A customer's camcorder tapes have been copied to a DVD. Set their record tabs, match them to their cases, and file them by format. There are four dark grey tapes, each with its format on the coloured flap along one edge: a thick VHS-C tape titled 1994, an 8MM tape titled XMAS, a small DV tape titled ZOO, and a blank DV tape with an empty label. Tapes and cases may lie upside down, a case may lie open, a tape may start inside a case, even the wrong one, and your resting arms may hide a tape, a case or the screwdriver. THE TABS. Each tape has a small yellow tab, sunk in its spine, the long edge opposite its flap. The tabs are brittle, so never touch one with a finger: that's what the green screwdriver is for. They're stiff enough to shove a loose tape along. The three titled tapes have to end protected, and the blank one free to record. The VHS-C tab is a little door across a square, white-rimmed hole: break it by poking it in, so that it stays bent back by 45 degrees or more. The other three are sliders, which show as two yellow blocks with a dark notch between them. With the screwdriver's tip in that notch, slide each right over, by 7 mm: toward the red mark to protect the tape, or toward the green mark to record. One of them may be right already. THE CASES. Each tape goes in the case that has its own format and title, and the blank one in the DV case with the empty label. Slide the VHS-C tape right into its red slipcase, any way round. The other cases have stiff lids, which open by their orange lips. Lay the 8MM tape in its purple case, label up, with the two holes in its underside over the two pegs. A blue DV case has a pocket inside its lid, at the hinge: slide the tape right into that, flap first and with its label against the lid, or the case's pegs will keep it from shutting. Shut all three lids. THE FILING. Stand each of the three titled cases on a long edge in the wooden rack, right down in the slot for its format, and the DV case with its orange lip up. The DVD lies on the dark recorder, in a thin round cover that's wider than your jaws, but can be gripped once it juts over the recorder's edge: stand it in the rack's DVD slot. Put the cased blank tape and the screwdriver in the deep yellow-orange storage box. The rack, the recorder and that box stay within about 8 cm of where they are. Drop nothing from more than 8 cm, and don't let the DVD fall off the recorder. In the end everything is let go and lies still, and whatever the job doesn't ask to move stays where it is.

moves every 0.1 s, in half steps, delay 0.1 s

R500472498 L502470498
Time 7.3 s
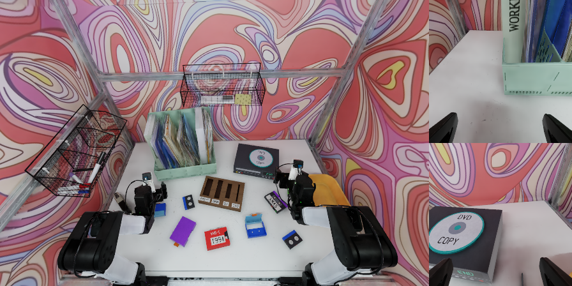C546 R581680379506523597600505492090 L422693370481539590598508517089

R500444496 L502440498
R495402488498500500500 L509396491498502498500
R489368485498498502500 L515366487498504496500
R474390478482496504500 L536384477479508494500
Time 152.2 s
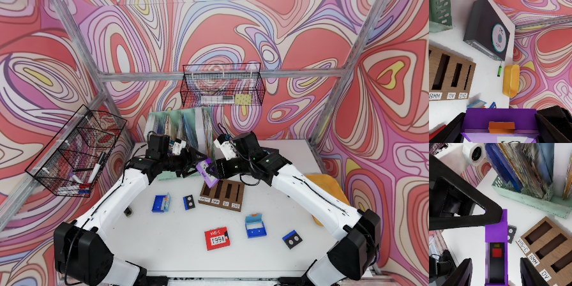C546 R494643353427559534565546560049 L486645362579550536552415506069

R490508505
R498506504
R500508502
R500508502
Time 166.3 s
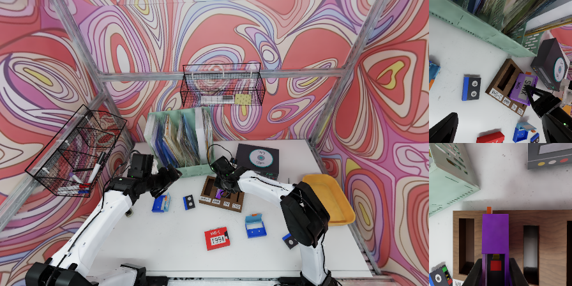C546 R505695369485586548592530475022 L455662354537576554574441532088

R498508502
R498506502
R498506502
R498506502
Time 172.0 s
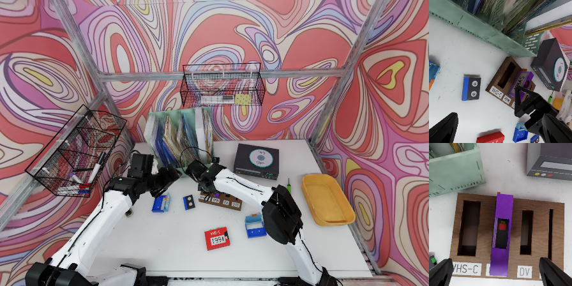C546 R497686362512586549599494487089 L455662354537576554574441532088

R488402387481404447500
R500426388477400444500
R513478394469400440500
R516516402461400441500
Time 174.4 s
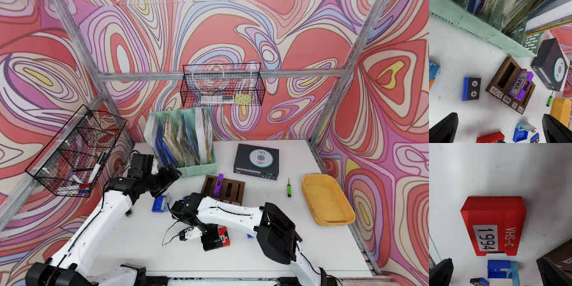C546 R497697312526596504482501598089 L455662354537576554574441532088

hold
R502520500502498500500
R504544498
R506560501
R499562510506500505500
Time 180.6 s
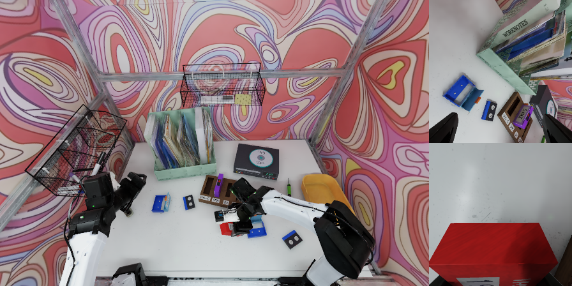C546 R511700321452587490481500598066 L425653344511561578560433544088

R471496492496492518490
R465490489497494512490
R457484486497494506490
R452478484498496502490
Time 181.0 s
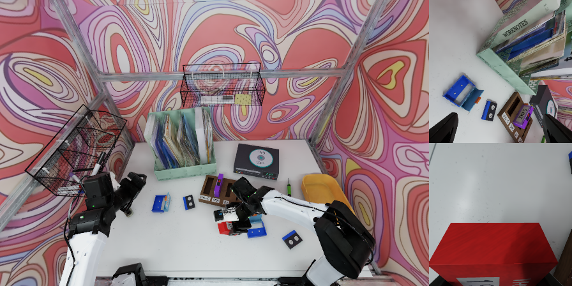C546 R508699320449586490478499598066 L425653344511561578560433544088

R451474488498498498490
R457480494497502492490
R463488495497504488490
R463506495500506476490
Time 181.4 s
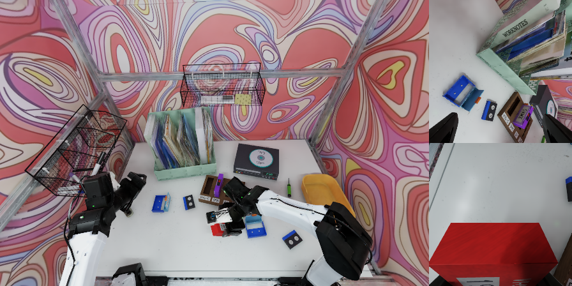C546 R500693318450586489474497597066 L425653344511561578560433544088

R461518493503506466490
R461530493504508457490
R465536493506510451490
R471538494508510449490
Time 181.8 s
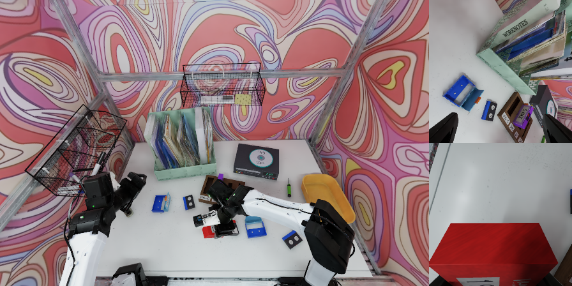C546 R493694316462592491473498596066 L425653344511561578560433544088

R474540496509510447490
R478538496510510449490
R482536496510512451490
R485530493506510459490
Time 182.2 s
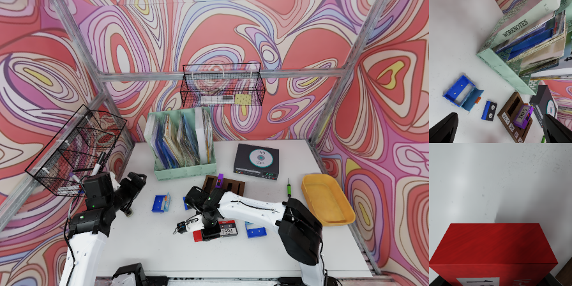C546 R485697315481598497472498596066 L425653344511561578560433544088

R487526491505510465490
R491518491502508472490
R489510491500508478490
R493490491500508482490
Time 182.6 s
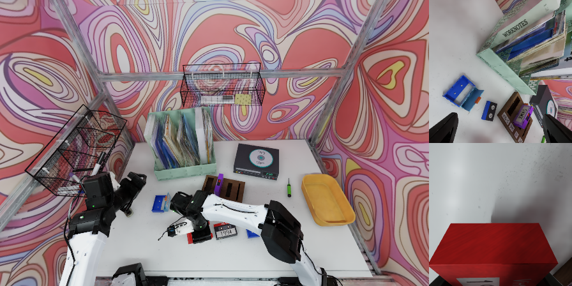C546 R479698314493600501474497597066 L425653344511561578560433544088

R495472492499506484490
R503482492499506486490
R509502493497504486490
R519524490497504484490
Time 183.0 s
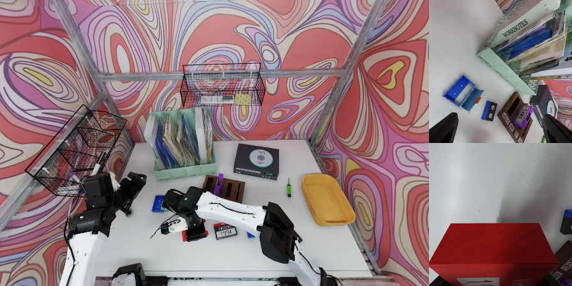C546 R477691314494600502475497597066 L425653344511561578560433544088

R513526493497504486490
R508526495497504488490
R508526495499502490490
R504522498499502492490
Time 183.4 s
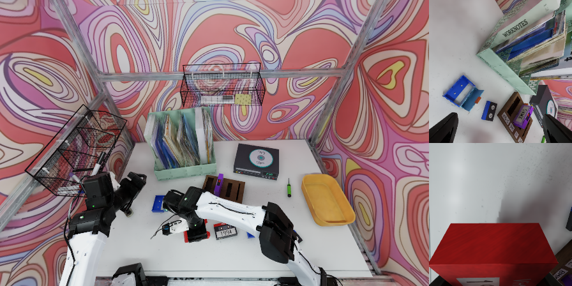C546 R478693314498600501476499597066 L425653344511561578560433544088

R502510498
R500504500
hold
hold
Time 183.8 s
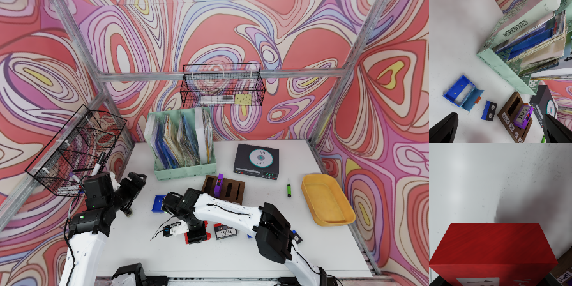C546 R479694313500600501477499597066 L425653344511561578560433544088

hold
hold
hold
hold
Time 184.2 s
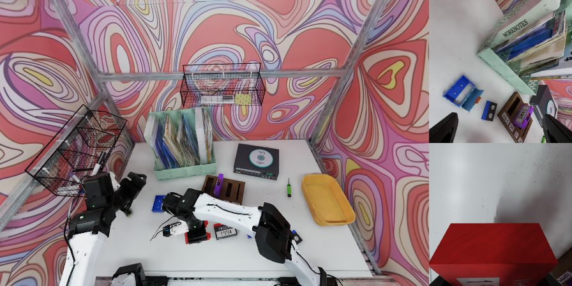C546 R478694313500600501477499597066 L425653344511561578560433544088

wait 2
R498496500504480500490
R494492501508460497490
R488488499512430495490
R484486497515408493490
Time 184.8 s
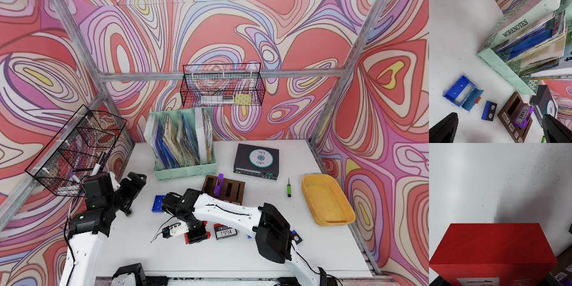C546 R477693314500600504464496593066 L425653344511561578560433544088

R486496497519392488490
R490506499521386486490
R488524501521384482490
R484540503523382482490
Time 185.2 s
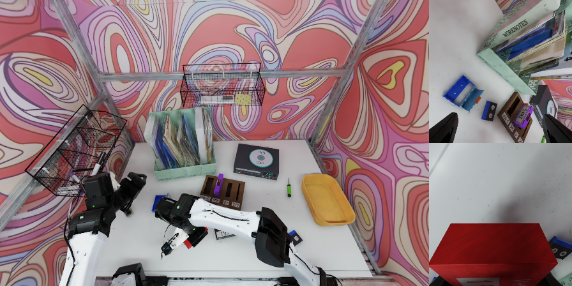C546 R475692312500599512427492568066 L425653344511561578560433544088

R486558503520386478490
R488570503520390478490
R488568505517420484490
R493564507511446491490
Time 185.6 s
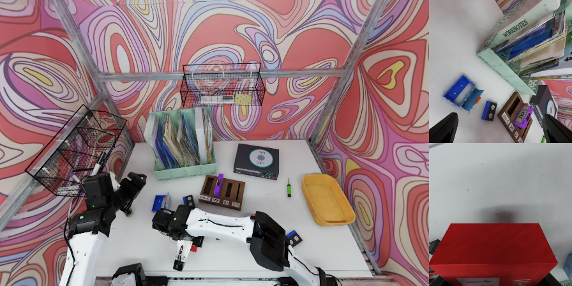C546 R473700311501598520402497521066 L425653344511561578560433544088

R491552509508470497490
R495544508506484499490
R497532506504490500490
R500522504502494498490
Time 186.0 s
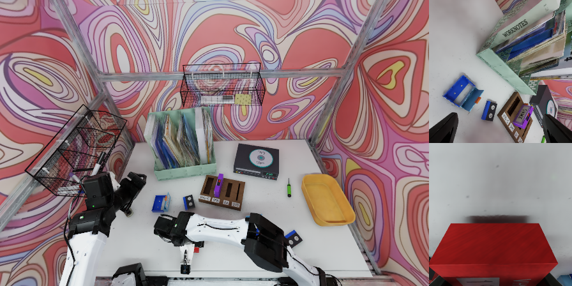C546 R472707312500597523400498505066 L425653344511561578560433544088

R502514502
R506512501
R506510501
R504508502
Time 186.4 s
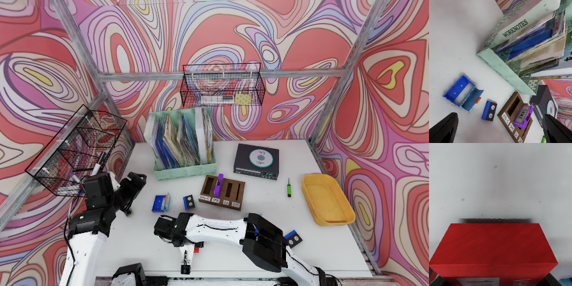C546 R471708312499597523400498504066 L425653344511561578560433544088

R506508501
R506508501
R506506499
R504504500
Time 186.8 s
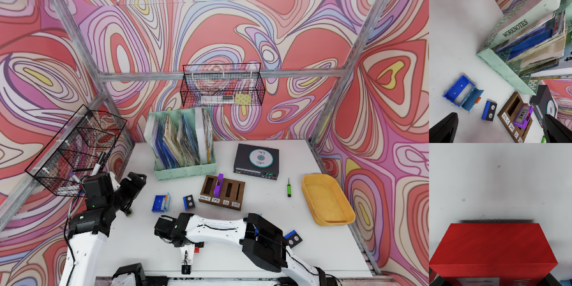C546 R472709312500597524400499503066 L425653344511561578560433544088

hold
hold
hold
hold
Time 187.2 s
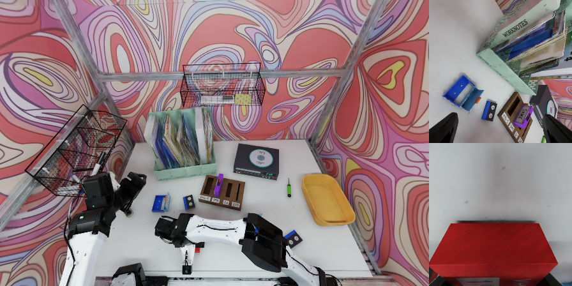C546 R472709312500597524400500503066 L425653344511561578560433544088

R500498500500500502522
R500498500500500502522
R500498500500500500519
R496494502
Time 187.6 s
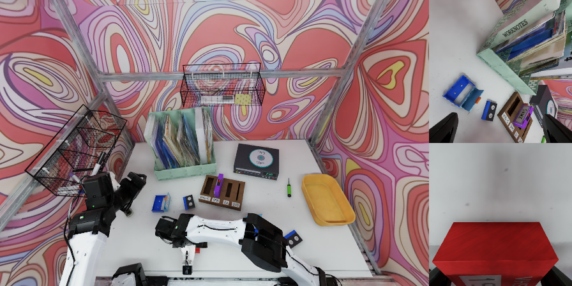C546 R473710312501597524400500503086 L425653344511561578560433544088

R496492502
R496492502
R496492502
R498494502
R498478498
R501462494
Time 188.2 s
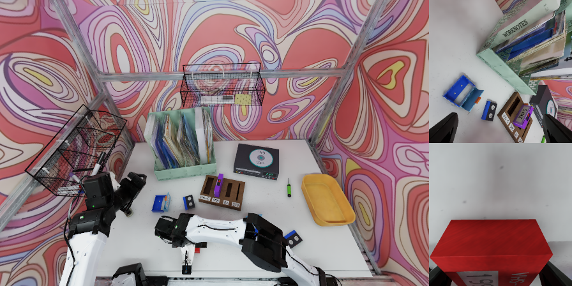C546 R472709312500597524400499503086 L425653344511561578560433544088

R504436500502504502500
R506420503502510504500
R514402521503526514500
R517386539506542526500
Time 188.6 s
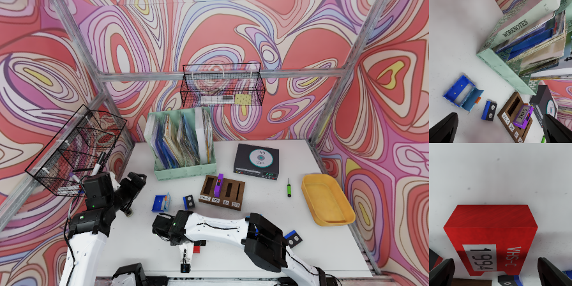C546 R471703313501597524400500504086 L425653344511561578560433544088

R527364562509562539500
R536350585512580549500
R542340595513590557500
R548342590513592559500
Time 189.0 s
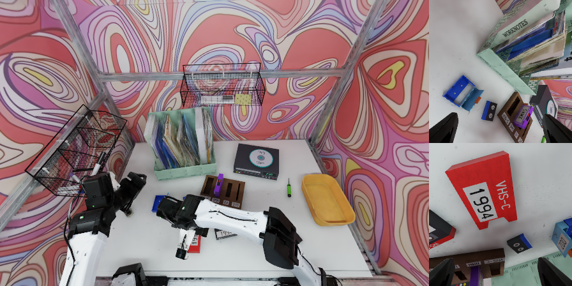C546 R476683324491595531409480536086 L425653344511561578560433544088

R555346582511592561500
R563348575510592563500
R570348570508592568500
R578346565510592569500
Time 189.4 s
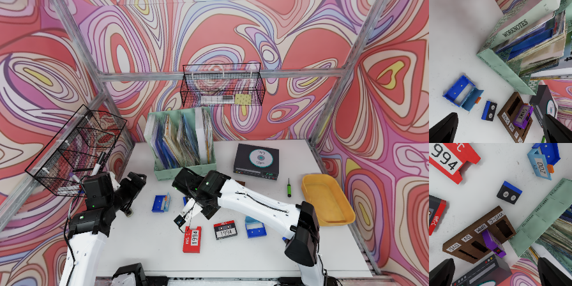C546 R485665335483590540436459565086 L425653344511561578560433544088

R585348559510590573500
R589350554511590575500
R591394572511590575500
R586436591509592576500
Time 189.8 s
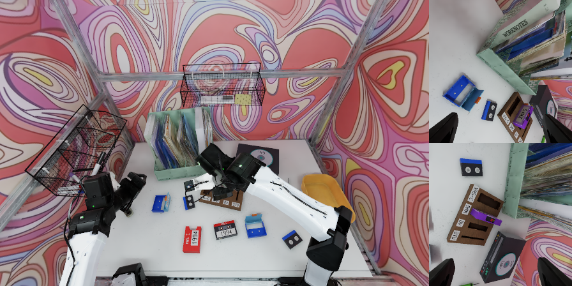C546 R501642346477580555492442581086 L425653344511561578560433544088

R576502610508584568500
R561546621509576559500
R556566618513568557500
R558560615519564557500
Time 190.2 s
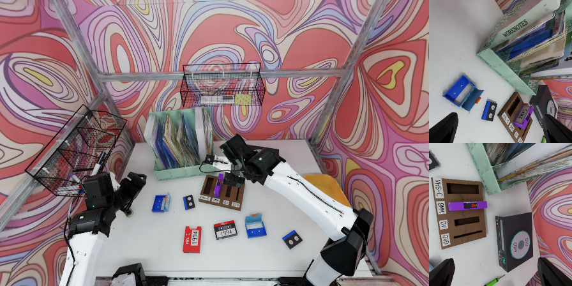C546 R515650359484578561532446578086 L425653344511561578560433544088

R569548604525562558500
R577534598531560560500
R586530583535558559500
R591530574537556559500
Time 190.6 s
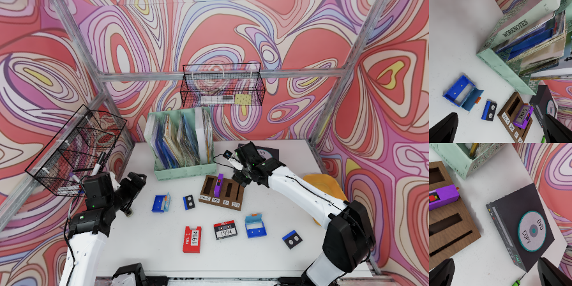C546 R533671373495575566566453558086 L425653344511561578560433544088

R597530558539556557500
R603528549539554557500
R605524533543554554500
R610518522545554554500
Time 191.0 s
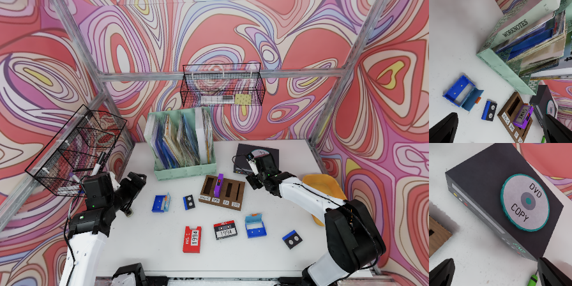C546 R551685376502572570585462536086 L425653344511561578560433544088

R611514502547554552500
R612510492549554550500
R606504477552552548500
R604498469554552545500
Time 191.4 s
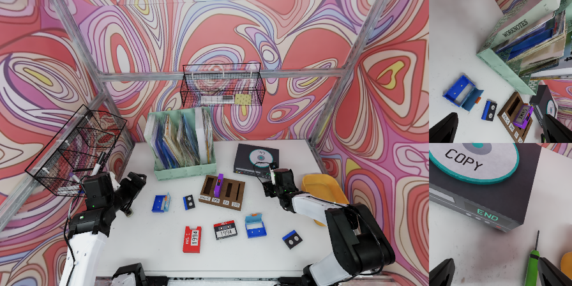C546 R572699370512567573597477505086 L425653344511561578560433544088

R584484471552544540500
R566468478551538534500
R534450501546522524500
R514444517540512517500
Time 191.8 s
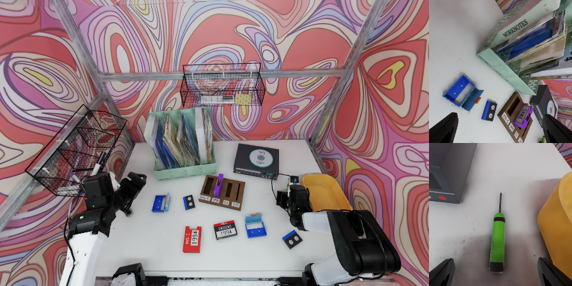C546 R588707360522561576597492478086 L425653344511561578560433544088

R500444524533504511500
R498452520527502508500
R499458516523502506500
R499462514521502506500
